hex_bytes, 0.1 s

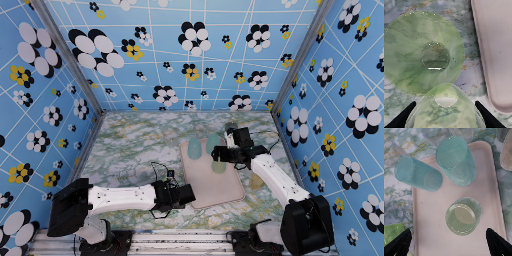R 133 727 434, -36 81 46, 93 35 11, 91. L -91 811 266, 1 92 38, 100 -1 1, 71. Camera 876, -1 77 64, 100 1 0

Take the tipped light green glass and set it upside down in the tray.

8107B57EB8B780687B0007EB80D7CF8007E4800ACE
